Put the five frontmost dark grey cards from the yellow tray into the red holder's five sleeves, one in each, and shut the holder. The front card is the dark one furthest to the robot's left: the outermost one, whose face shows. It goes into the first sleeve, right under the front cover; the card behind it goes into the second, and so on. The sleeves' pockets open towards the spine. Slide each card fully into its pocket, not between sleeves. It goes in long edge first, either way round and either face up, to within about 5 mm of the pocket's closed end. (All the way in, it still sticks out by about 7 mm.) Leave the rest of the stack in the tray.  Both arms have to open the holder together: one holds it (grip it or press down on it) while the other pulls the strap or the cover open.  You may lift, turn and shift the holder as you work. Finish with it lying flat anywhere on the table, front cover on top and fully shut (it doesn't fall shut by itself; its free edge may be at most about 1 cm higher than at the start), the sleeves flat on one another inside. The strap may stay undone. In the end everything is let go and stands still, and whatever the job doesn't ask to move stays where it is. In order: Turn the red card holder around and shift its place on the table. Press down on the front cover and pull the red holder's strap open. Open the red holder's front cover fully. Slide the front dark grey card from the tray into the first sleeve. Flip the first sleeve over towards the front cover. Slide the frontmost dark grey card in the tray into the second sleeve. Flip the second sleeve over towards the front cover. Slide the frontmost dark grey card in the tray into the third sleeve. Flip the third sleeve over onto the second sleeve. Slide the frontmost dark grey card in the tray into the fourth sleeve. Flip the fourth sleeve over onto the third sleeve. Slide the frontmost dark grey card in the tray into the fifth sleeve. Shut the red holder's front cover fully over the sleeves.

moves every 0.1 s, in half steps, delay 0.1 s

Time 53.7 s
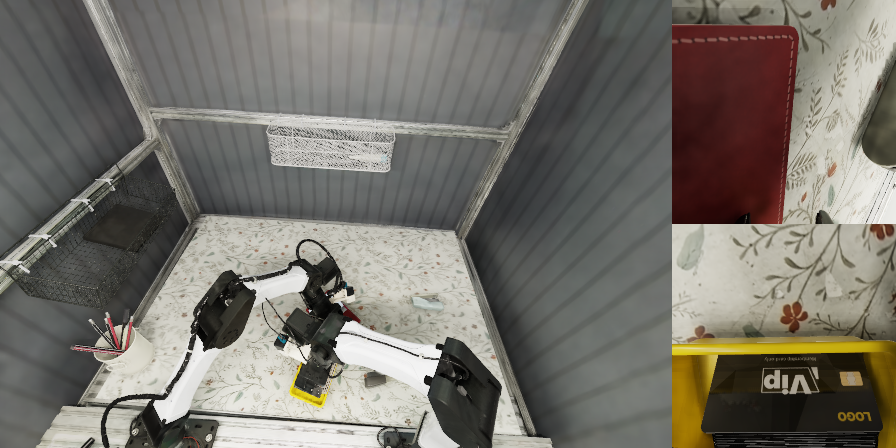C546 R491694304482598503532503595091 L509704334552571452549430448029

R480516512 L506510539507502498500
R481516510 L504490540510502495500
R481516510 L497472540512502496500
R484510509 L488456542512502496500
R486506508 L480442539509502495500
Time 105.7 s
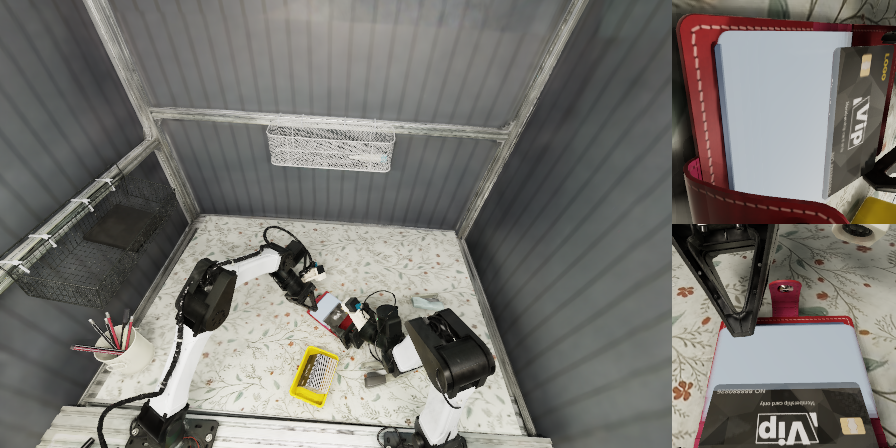C546 R507705346427541555561501580085 L489704354560571463555430455000

R491500512 L498514499
R491500512 L498514499
R491500512 L498514499
R492500510 L498514499
R494500510 L498514499
R495498507 L498514499
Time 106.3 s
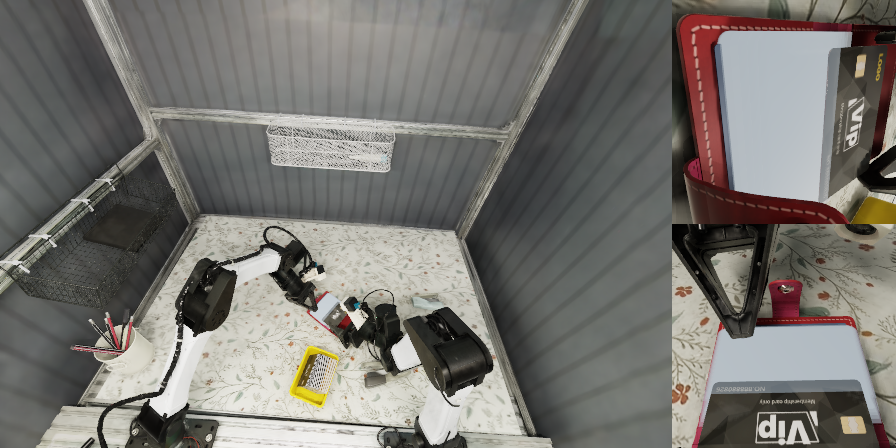C546 R507706346427542554560501580085 L489704354560571463555430455000

R498494506 L498514499
R499492504 L498514499
R499492504 L498514499
R499492504 L498514499
R499492504 L498514499
R499492504 L498514499
R499492504 L498514499
R499492504 L498514499
R499492504 L498514499
R495494507 L498514499
R491498512 L498514499
R488500515 L498514499
R485502518 L498514499
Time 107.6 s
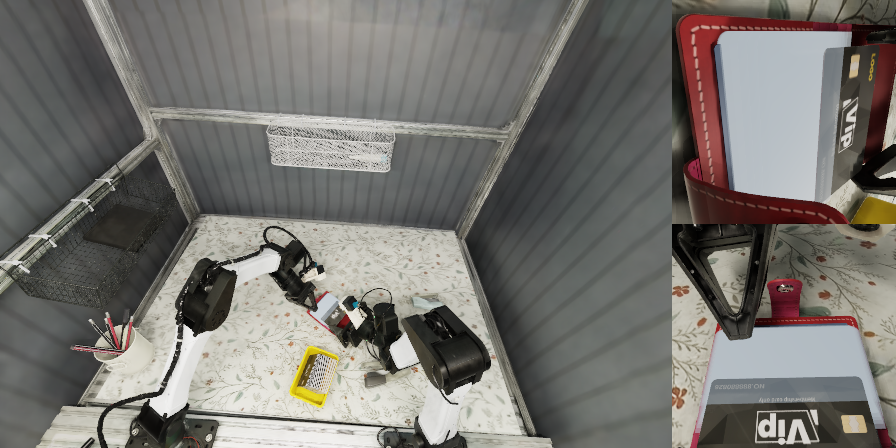C546 R506706347428543554560501580085 L489704354560571463555429455000

R485500516 L498514499
R486498514 L498514499
R487498512 L499514497
R487498512 L499514497
R487500512 L499514497
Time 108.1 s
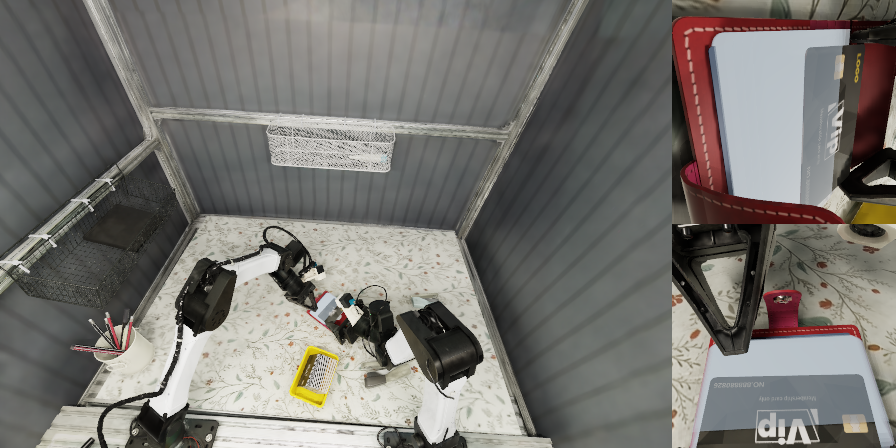C546 R503707350427542554560502580085 L489704354561570463555429455000

R487500512 L499514497
R492500510 L499514497
R493500506 L499514497
R496500505 L499514497
R496500505 L501514498
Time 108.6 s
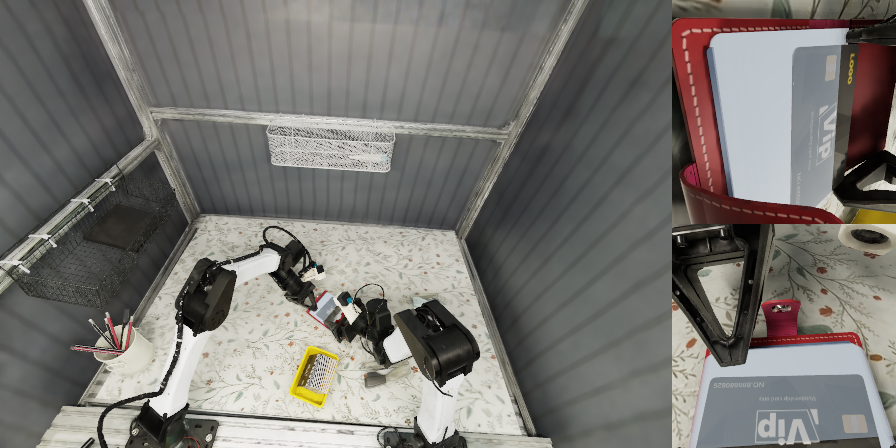C546 R502707351427542554561502580085 L489704354561570463555429455000

R497500503 L501514496
R497500503 L501514496
R497500503 L501514496
L500514496
L501514496
L501514496
L501514496
L501514496
L501514496
R500500500500500500514 L499514497
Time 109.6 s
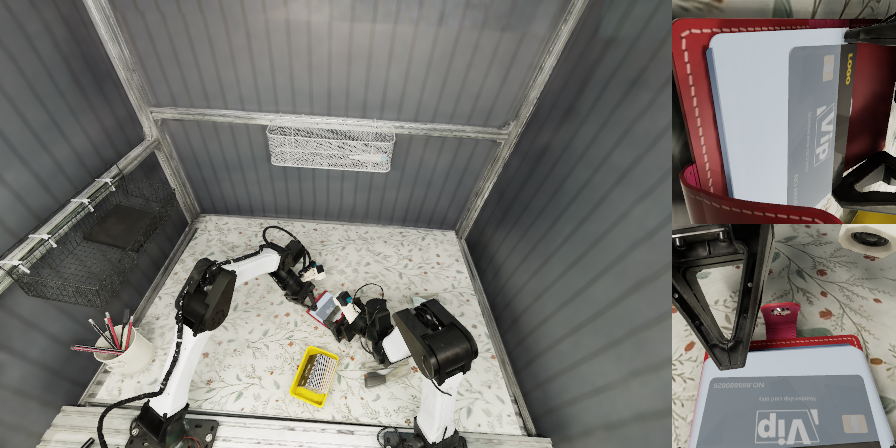C546 R501707351427542555561501580085 L489704354561571463555429455000

R500500500500500500509 L499516497
R509500493500500500505 L499516497
R522504483 L499518497
R528506479495498496500 L498518499
R532506474492494493500 L496520499
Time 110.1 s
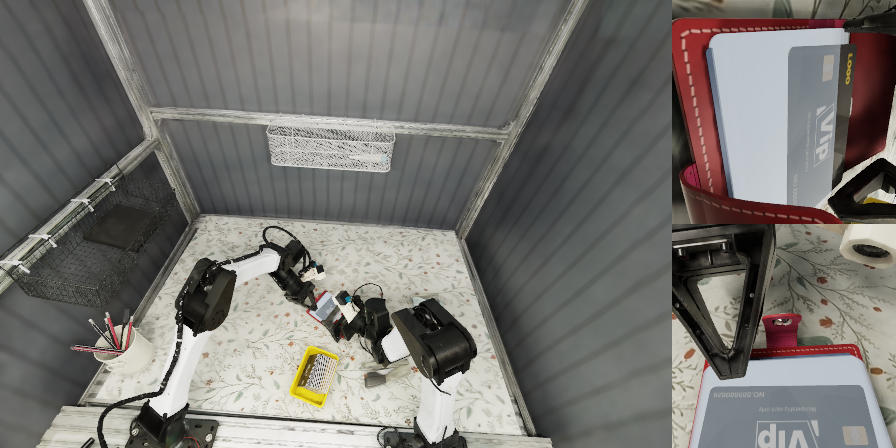C546 R501707352427541555560500580094 L489704354561571463555429455000

R533502476491490490500 L496520499
R531500471489488489500 L496520499
R524504473488490491495 L496520499
R516508476490494494495 L496520499
R508510480490494498495 L496520499
